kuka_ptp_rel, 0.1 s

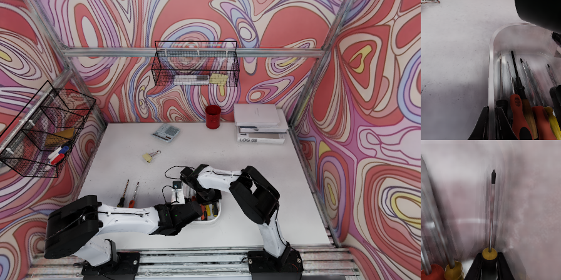R joints 50 117 76 -59 13 43, 240 -80 19, 8 -27 -96, 12 -95 28, 16. L joints -69 91 41 -12 -46 -57, 228 53 69, 78 -2 -62, 1 -100 5, 6. Camera -122 -57 883, 64 -1 -77, -1 -100 0

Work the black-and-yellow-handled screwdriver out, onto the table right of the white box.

R: PTP_REL {A1 -0.06, A2 -0.15, A3 0.30, A4 -0.46, A5 -0.16, A6 -0.21}
R: GRIP(0.0)
L: GRIP(0.0)
